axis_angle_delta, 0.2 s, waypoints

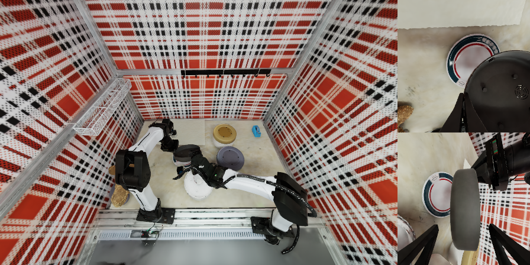R 281 136 160, 70 51 -50, 50 16 85, 87. L 342 259 114, 6 -20 -98, -2 -98 20, 4. Camera -49 62 796, 64 6 -77, 8 -100 -1

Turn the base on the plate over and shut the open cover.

right rotation: 0.50 -0.47 0.73 0.4; gripper: 2.6
left position: 0.0 -0.1 0.0; rotation: 0.91 0.19 -0.37 0.4; gripper: 0.0
